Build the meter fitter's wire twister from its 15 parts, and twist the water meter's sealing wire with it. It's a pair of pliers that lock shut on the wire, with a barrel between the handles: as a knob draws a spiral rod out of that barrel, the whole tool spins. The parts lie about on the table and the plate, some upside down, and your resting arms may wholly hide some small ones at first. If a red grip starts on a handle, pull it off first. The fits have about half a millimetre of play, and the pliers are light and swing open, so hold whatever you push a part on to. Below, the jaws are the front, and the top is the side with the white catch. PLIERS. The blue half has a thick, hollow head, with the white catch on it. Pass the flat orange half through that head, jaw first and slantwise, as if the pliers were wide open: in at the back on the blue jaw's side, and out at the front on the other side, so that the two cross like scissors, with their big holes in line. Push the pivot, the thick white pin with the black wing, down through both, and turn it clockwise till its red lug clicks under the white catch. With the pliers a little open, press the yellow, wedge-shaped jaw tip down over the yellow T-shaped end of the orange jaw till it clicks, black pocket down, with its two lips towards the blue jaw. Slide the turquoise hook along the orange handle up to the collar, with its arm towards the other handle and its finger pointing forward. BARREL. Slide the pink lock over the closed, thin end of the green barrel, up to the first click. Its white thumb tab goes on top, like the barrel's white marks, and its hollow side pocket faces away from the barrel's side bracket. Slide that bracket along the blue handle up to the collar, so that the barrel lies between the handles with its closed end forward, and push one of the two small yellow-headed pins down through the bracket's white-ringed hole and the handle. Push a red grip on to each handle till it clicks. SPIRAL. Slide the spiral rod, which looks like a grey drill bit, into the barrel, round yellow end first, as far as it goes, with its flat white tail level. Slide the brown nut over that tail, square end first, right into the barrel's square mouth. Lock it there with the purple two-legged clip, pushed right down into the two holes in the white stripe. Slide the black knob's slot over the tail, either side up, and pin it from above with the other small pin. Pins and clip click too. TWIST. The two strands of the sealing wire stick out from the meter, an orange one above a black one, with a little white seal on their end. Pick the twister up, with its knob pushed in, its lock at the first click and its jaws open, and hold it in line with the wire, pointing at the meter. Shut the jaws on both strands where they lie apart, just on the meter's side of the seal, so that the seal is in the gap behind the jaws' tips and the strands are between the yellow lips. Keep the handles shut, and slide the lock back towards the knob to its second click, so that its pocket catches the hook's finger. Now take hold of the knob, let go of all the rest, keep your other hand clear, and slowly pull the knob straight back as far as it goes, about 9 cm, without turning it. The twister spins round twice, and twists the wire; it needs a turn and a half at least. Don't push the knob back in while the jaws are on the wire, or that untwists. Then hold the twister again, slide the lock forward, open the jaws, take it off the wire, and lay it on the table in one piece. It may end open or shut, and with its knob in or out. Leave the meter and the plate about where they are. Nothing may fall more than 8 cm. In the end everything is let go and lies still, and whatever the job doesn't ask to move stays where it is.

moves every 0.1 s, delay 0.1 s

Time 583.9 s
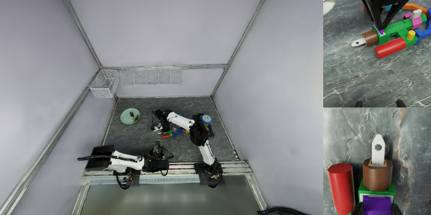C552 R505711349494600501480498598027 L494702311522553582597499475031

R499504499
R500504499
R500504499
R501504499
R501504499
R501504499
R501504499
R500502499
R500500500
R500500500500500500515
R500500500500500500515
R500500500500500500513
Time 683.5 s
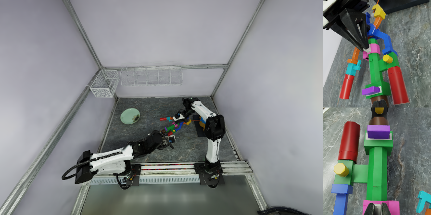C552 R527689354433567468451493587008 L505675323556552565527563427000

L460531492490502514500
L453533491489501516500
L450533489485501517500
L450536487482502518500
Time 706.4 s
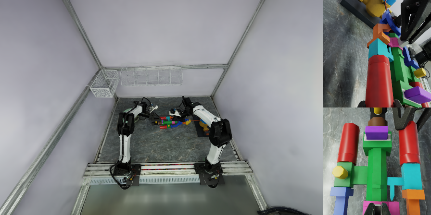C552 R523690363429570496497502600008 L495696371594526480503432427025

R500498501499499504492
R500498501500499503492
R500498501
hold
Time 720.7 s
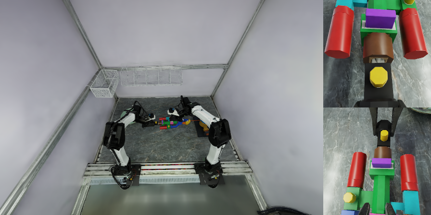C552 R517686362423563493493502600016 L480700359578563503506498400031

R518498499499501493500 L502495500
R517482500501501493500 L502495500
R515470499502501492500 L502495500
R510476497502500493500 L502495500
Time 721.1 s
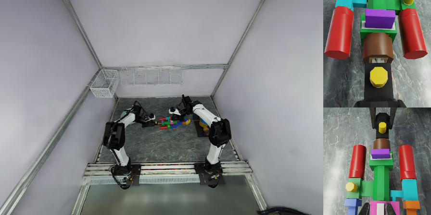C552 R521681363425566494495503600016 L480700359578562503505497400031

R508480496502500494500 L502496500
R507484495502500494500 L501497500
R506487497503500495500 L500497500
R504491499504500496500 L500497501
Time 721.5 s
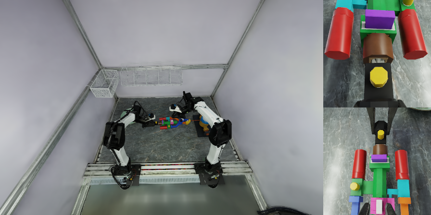C552 R521674363426567495495501600016 L481700359579562502505497400031

R504498498503500496500 L499498500
R504500498503500496500 L498498500
R504500498503500496500 L495498499
R504499498503500496500 L493499499
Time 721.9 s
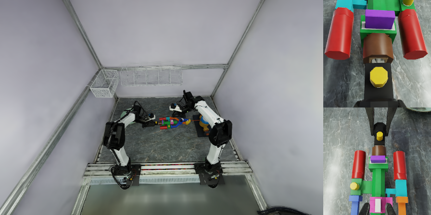C552 R522674363427568495495501600016 L481700359579561502505497400031

R503498498503500497500 L491499499
R503498498 L489500498500501501490
R502498499 L488501498
L486501499
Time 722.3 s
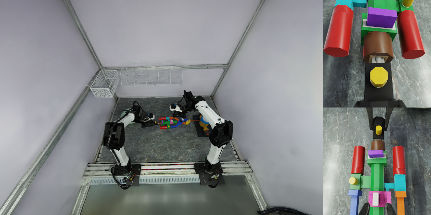C552 R523673363429570498495498600016 L479700358580561502505497400031

R500503500 L485501500
R499503500 L485502501500499503490
R499503500 L484502502500499503490
R499503500 L484503502500499503490
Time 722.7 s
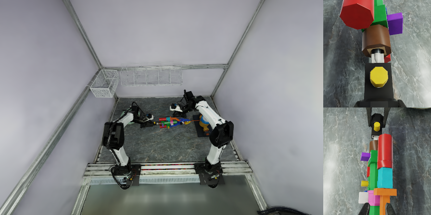C552 R523673363429570498495498600016 L477699358580560502505497400031

R499503500 L484503502500499504490
R499503500 L483503502500499504490
R500503500 L483503502500499504490
R500503500 L483503502500500504490
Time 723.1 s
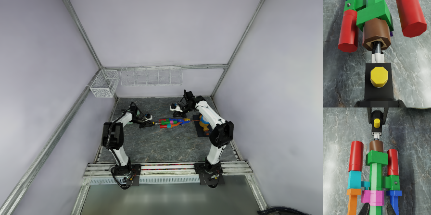C552 R523673363429570498495498600016 L474699358580560502505497400031

R500503500 L482503502499499504490
L482503503499499504490
L482504503499499504490
L481505503499499504490
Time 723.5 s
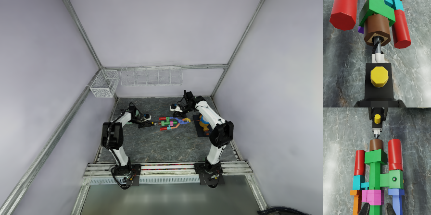C552 R523673363429570498495498600016 L473699358580560502504498400031

L478506503499499504490
L476506503498498504490
L474507503498498505490
L474509502498498505490
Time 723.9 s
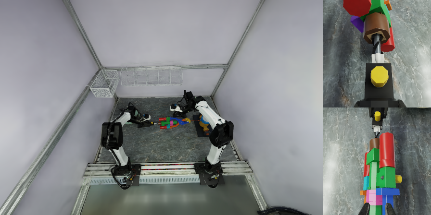C552 R523673363429570498495498600016 L471698358580559503504499400031

L475510502497498506490
L476511501497499506490
L477511501496499506490
L479512500496500506490
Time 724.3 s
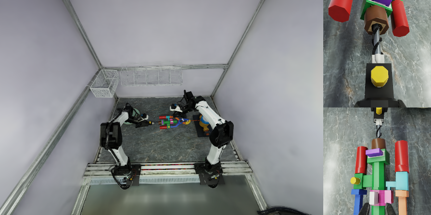C552 R523673363429570498495498600016 L466697358580559505505501400031

L481514499496500506490
L481514498495500506490
L481513499495500506490
L480513499495500506490
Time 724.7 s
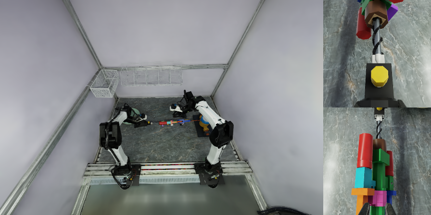C552 R523673363429570498495498600016 L464697358580560505505501400031

L479514499495499506490
L478514498495499506490
L477515498495499506490
L477515498494499506490
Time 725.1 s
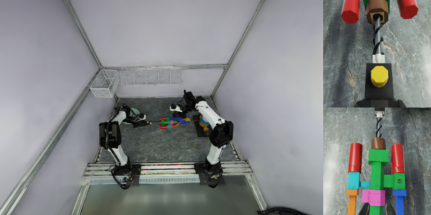C552 R523674363429570498495499600016 L462697358580560505505502400031

L477514498494500506490
L477513498495500506490
L477513497495500506490
L475514496494499506490
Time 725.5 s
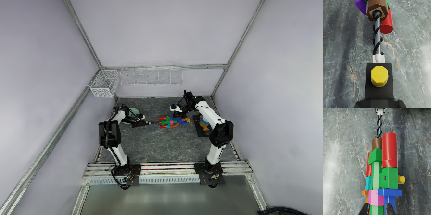C552 R523674363429570498495499600016 L460697358580559505504502400031

L474514497494499506490
L472514497494498507490
L473514498494498507490
L474514498494498507490
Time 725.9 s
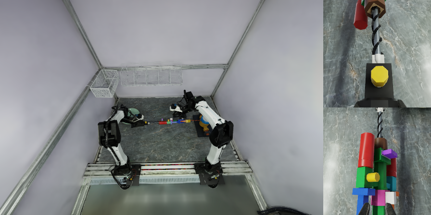C552 R523674363429570498495499600016 L457697358581559505505502400031

L478515498494499507490
L480515497493499507490
L480515497493499507490
L480515497494498507490
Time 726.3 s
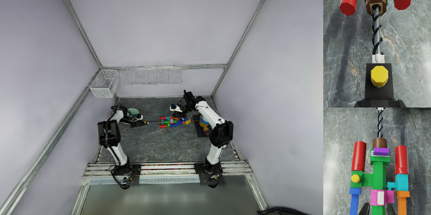C552 R523674363429570498495499600016 L457697359581559505504503400031

L480515497494498507490
L480515497494498507490
L480515497494498507490
L480515497494498507490
L480515497494498507490
L480515497494498507490
L480515497494498507490
L480515497494498507490
L480515497494498507490
L500500500500500500490
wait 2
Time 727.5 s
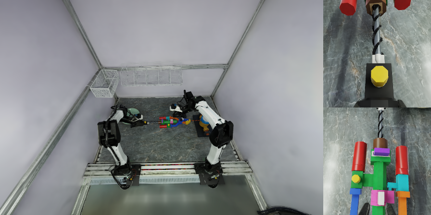C552 R523674363429570497495499600016 L457697359581559506504505400031

L499500497
L499500495497500500490
L499500495497500500490
R499506502500500500516 L498501496497499500490
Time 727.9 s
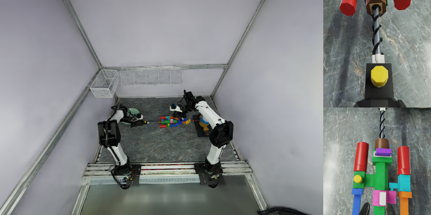C552 R523674363429570498495499600020 L457697360581559506504505400031

R499511504500500500516 L496502496497499501490
R498522507498500500509 L496502497
R498528509 L495503497
R498523508498500501500 L495503498
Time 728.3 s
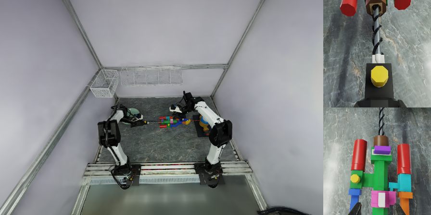C552 R523679364429570495495501600031 L457697359581559506504504400031

R498519506 L495503498
R497513506500500501500 L495503498
R498512505 L495503498
R498511505 L495503499
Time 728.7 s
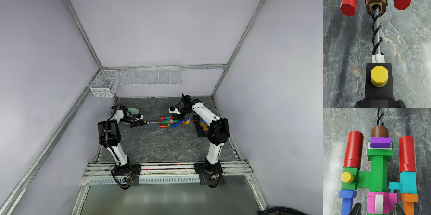C552 R522685365429570494495503600031 L457697359581559505504504400031

R497510503 L495503499
R496507502500501500500 L495503500
R495506501 L495503500
R495505501 L496503501
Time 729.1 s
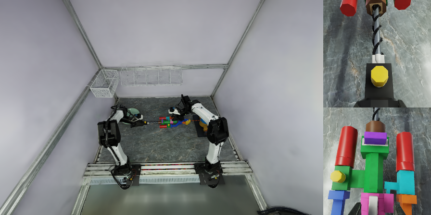C552 R522688366429570494495503600031 L457697359581559505504502400031

R495506499 L496503501
R493507498498500499500 L496503501
R495505498 L496503501
R496503499 L496503501
